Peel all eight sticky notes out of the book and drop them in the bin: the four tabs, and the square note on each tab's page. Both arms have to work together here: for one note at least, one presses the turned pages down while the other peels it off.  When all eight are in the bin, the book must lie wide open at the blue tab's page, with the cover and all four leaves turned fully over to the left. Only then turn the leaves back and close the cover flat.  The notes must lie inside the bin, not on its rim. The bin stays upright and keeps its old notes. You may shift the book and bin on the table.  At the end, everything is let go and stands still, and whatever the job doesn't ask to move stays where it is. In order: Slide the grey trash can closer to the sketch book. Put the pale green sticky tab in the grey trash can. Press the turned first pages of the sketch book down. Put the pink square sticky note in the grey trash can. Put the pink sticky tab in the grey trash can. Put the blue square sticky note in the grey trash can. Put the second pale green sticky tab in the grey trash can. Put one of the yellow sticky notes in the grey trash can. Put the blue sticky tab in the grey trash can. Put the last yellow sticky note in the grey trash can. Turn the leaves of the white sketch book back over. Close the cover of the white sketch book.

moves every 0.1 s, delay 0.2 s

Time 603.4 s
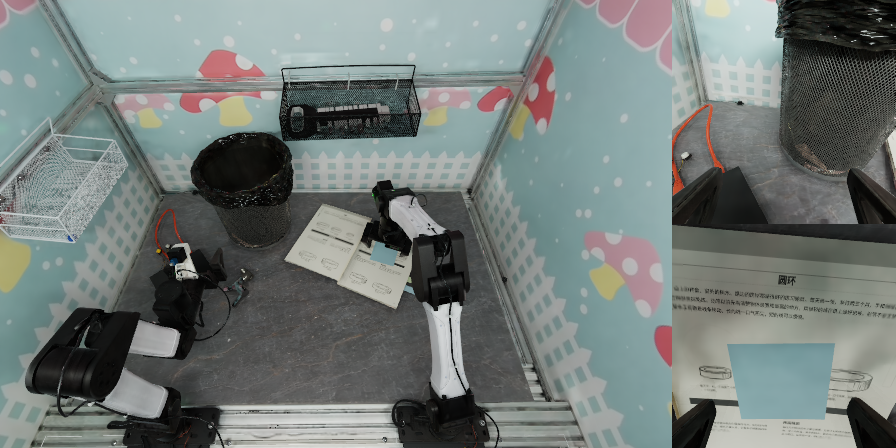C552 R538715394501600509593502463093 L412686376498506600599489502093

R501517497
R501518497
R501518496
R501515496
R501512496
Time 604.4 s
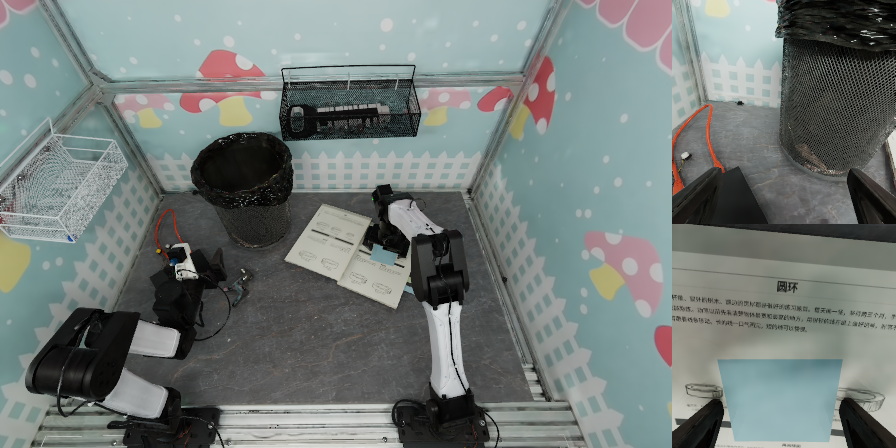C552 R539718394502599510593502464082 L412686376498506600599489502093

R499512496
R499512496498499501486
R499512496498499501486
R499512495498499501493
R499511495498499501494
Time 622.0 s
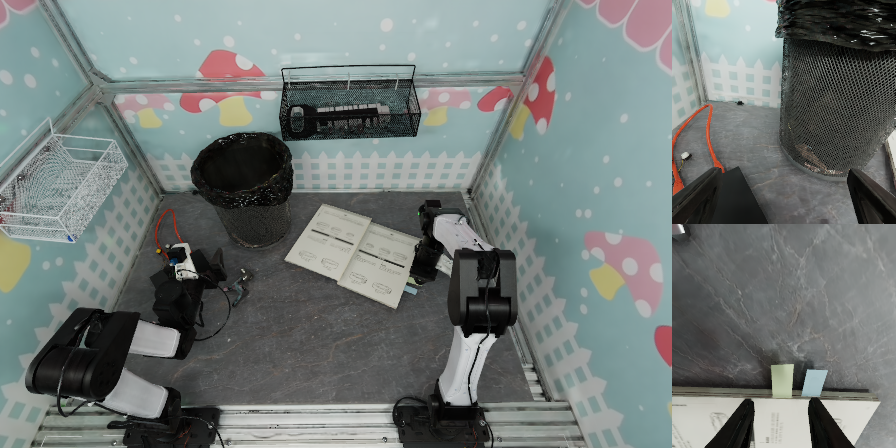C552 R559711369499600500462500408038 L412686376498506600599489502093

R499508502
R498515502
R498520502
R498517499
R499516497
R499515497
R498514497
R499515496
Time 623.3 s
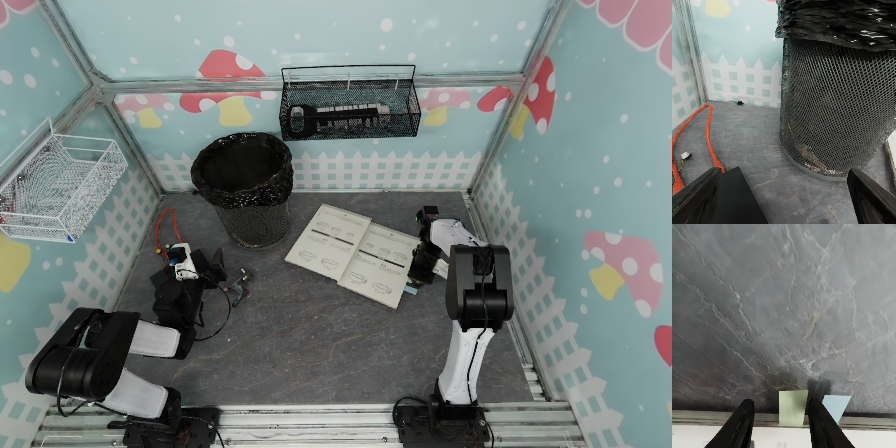C552 R559718371499600501461501408038 L412686376498506600599489502093

R498507495
R498506494
R498505495
R498503497
R498501499500500500490
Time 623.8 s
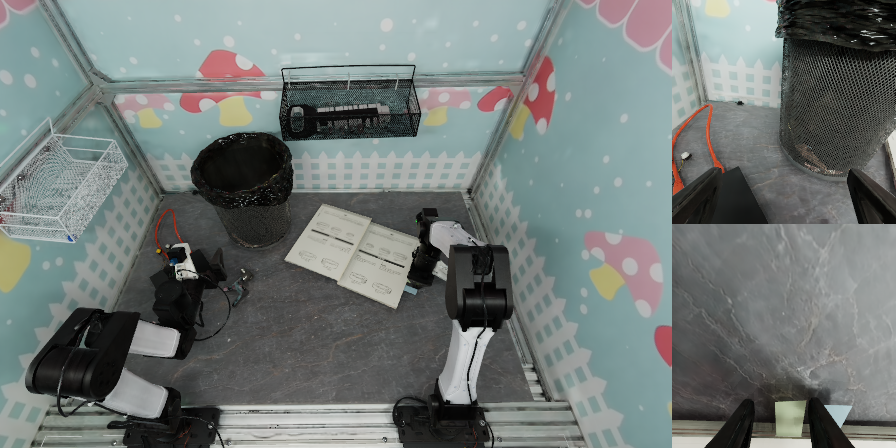C552 R559720370499600501461500408038 L412686376498506600599489502093

R499500499500500500490
R499500499500500500487
R499500498500500500492
R499499498500500500488
R500499499501500500492
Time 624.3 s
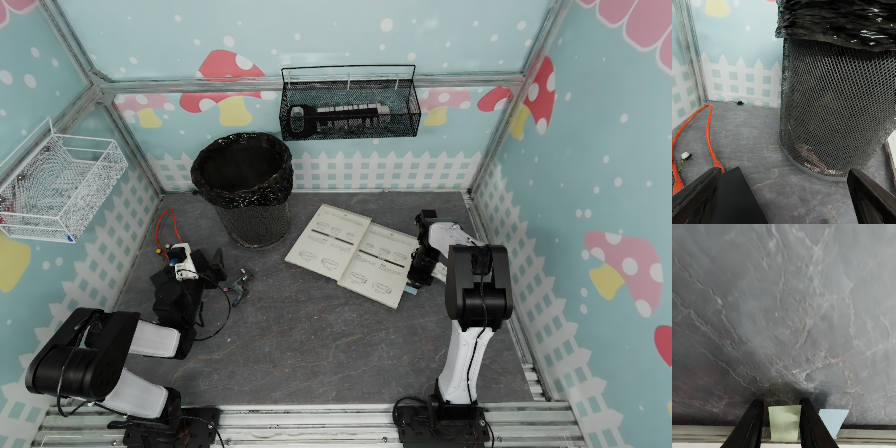C552 R559720369499600500461500408023 L412686376498506600599489502093

R500498500501500500495
R500497500
R500497500
R500497500501500500506
R500497500
R500497499
R500497500
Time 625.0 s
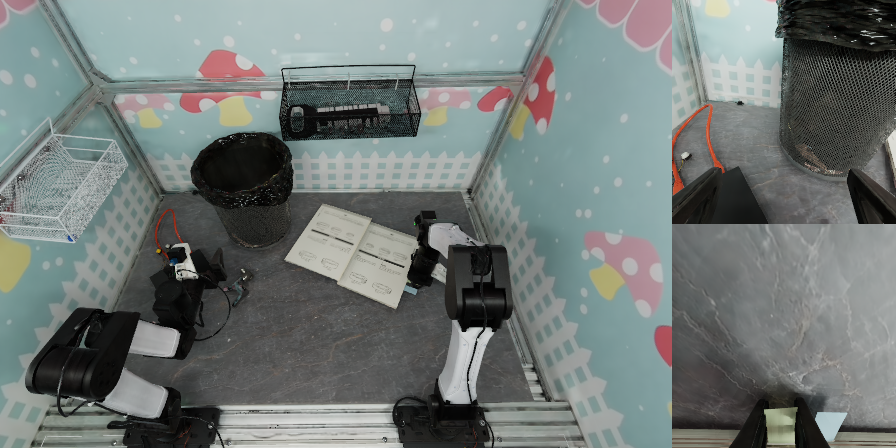C552 R559721369499600500461500408018 L412686376498506600599489502093

R500497500
R500498500
R500498500
R500498500
R500498500
R500498500
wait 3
R500494500
R499490500
R499486501
R499484502
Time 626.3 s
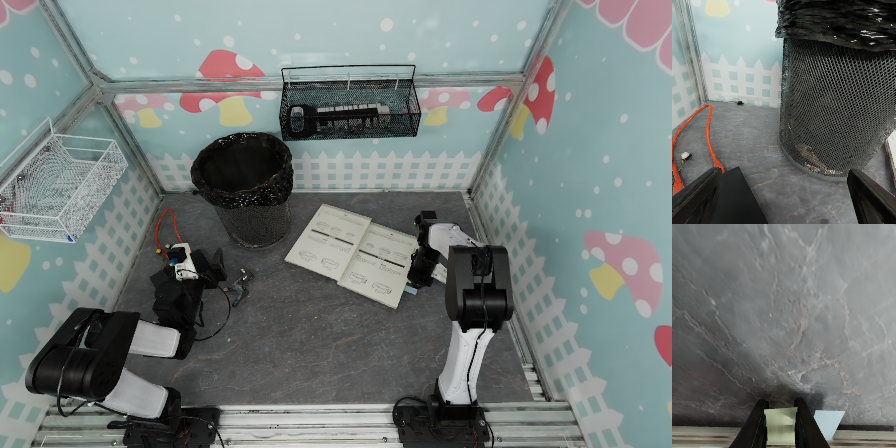C552 R559720368499600500461500408018 L412686376498506600599489502093

R499481505
R498480507
R495472509505500499500
R493466510507500497500
R487458515513498495500
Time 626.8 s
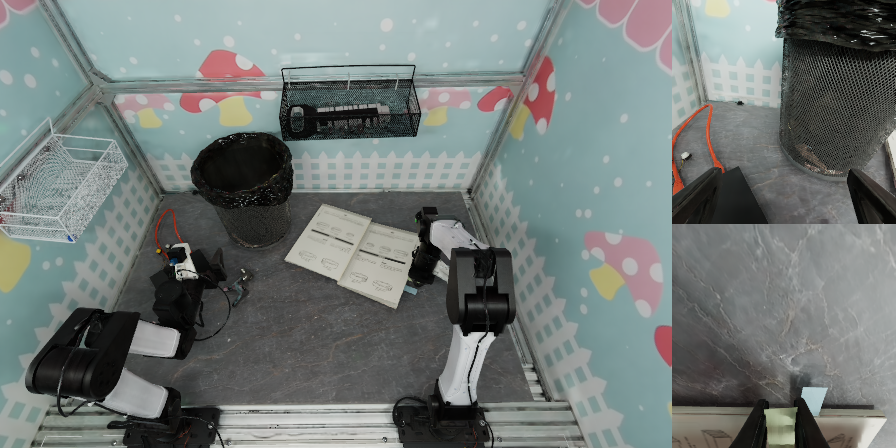C552 R558715367499600499461499408018 L412686376498506600599489502093

R483454519518496492500
R480457523521493491500
R481463528522490491500
R482469532523488492500
R483472535523487492500
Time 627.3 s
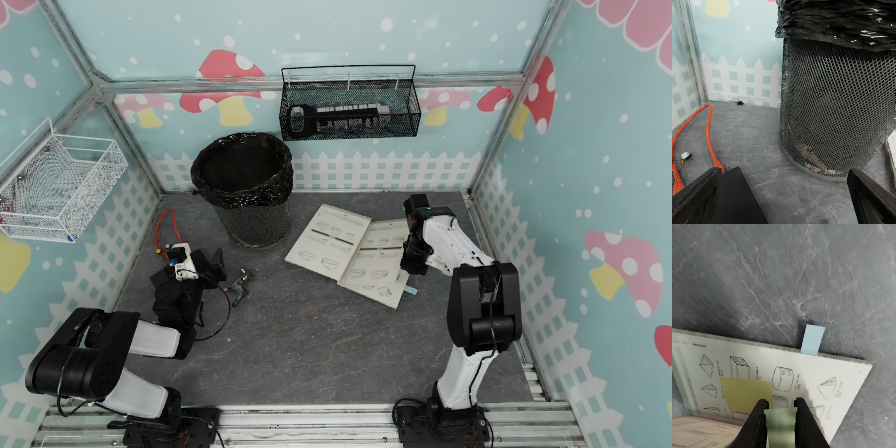C552 R550700370504599515468516406018 L412686376498506600599489502093

R479473537524485493500
R477474538525483494500
R473477540525482495500
R470479541525482496500
R466481543525481497500
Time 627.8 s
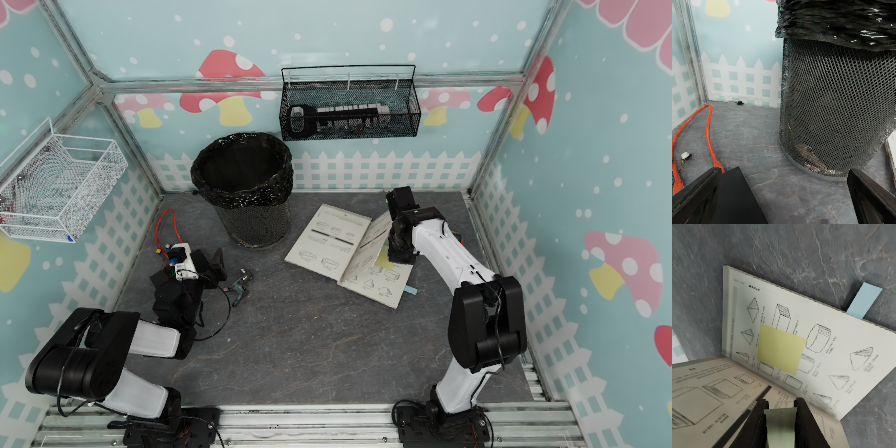C552 R541690378505592540487540409018 L412686376498506600599489502093

R464482544526481498500
R475484536521487498500
R472485537521487500500
R468486539522486501500
R473490533519488501500
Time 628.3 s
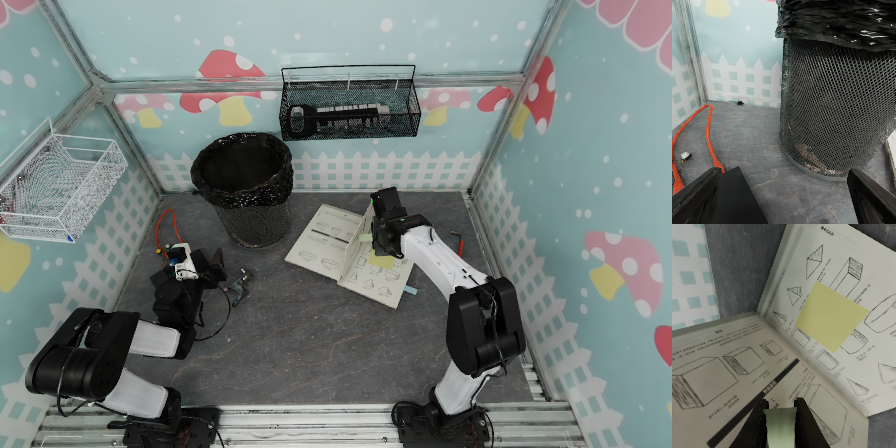C552 R529686388496581559507559420018 L412686376498506600599489502093

R470490532520487500500
R468489533521486499500
R467481532524486495500
R468474529526487491500
R472468526527490488500
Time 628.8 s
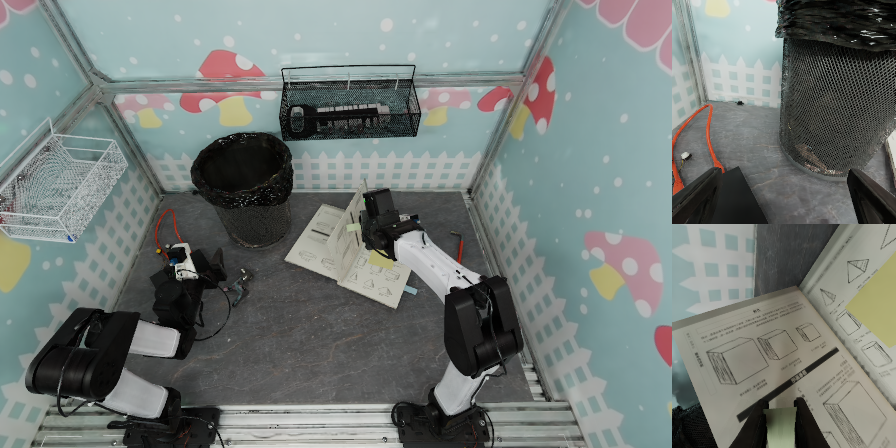C552 R520681395486568573518574435018 L412686376498506600599489502093

R476464526529492486500
R479462525529493485500
R481461525529494485500
R481461524529494485500
R480461523529494485500
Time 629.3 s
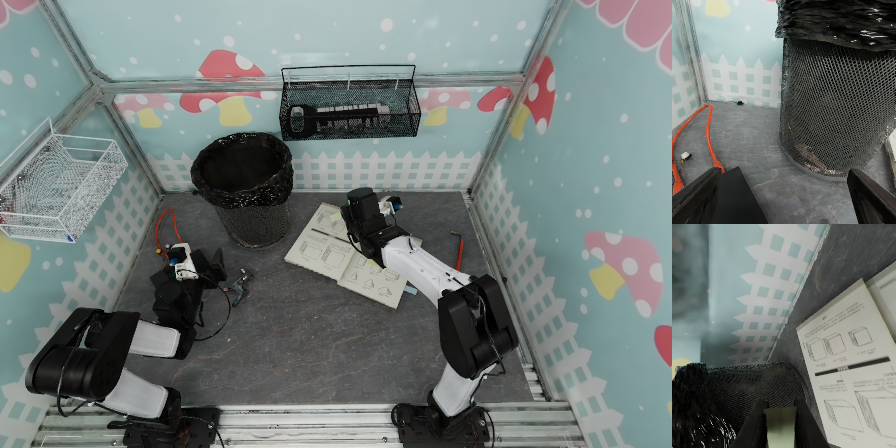C552 R509671400482549585537584460018 L412686376498506600599489502093

R479461522529494485500
R478461521529494485500
R478459521530493485500
R477456520531493486500
R476453520531493486500
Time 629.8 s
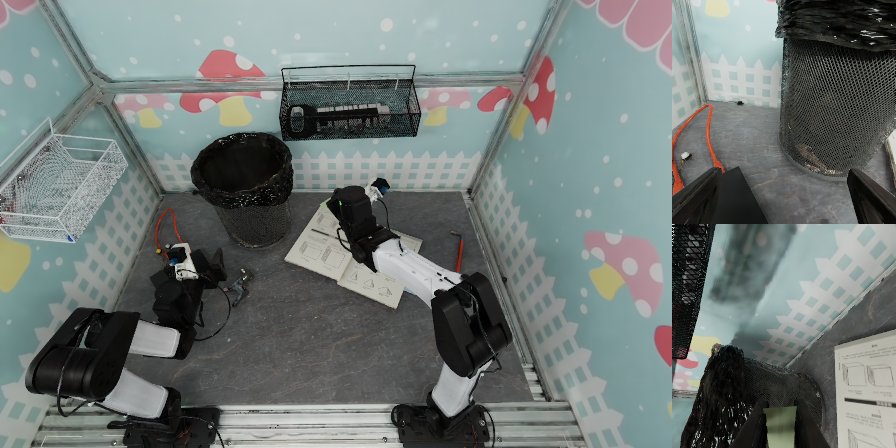C552 R501659405478527594555583489018 L412686376498506600599489502093

R474449518532492487500
R472445517532492488500
R472444515533491488500
R472446514532491488500
R471449512532490487500
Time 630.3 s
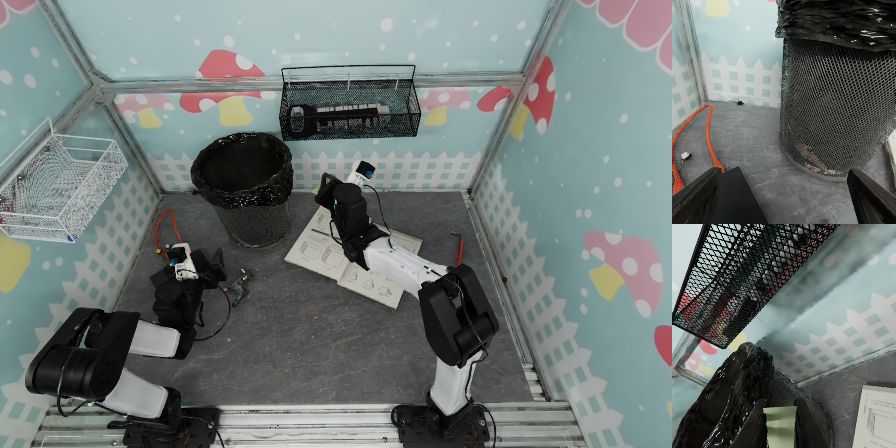C552 R494648410472506596570570516018 L412686376498506600599489502093

R470453511532490487500
R469457509532490487500
R468462508531490487500
R467466507531491487500
R462470507527492488500
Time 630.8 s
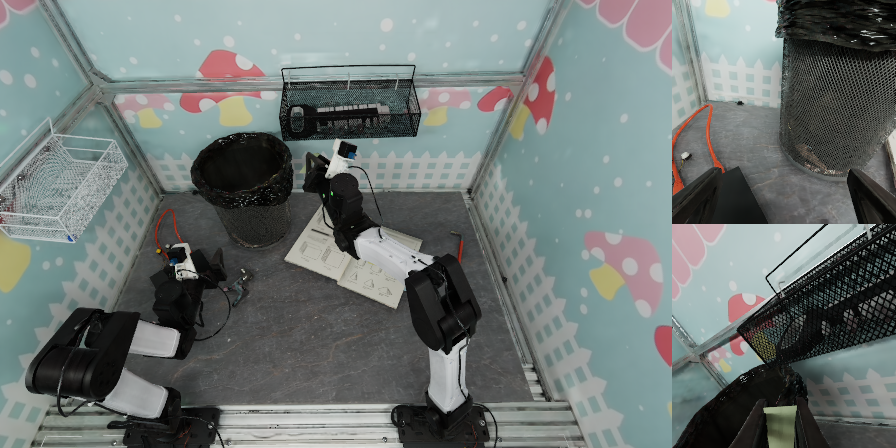C552 R484635415460484590576549543018 L412686376498506600599489502093

R457475506522494489500
R452479505518495489500
R462487503514497492500
R463498506511498491500
R462507510509499491500
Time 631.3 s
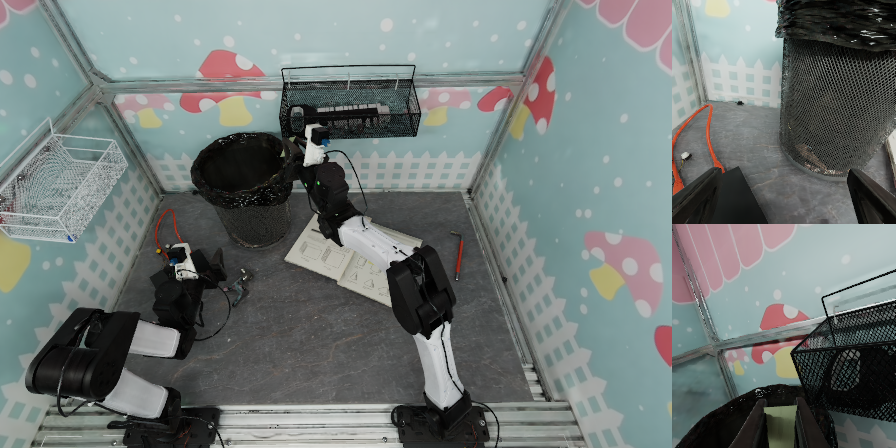C552 R469624417449470580577526559018 L412686376498506600599489502093

R457510512509499490500
R463512509507499492500
R467513506507499492500
R473510507507499494500
R476508508507500495500
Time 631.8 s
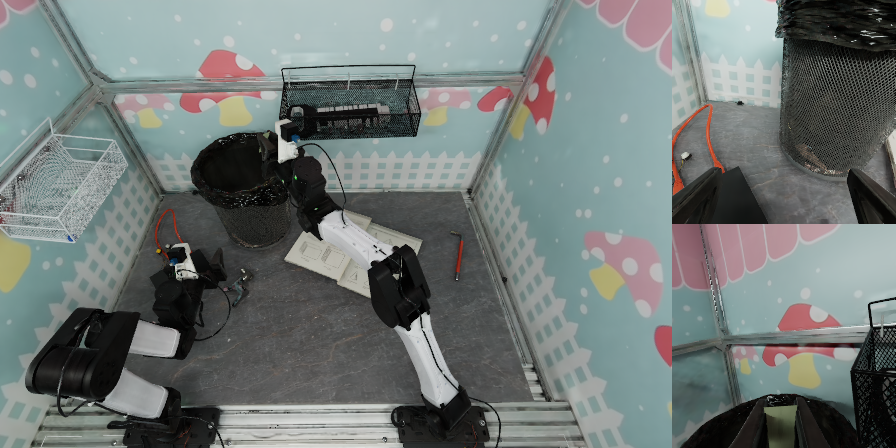C552 R455624419443469576577513562018 L412686376498506600599489502093

R478508506506499496500
R480511505505499496500
R483510505505499496500
R485510505505500497500
R486510505504500497500
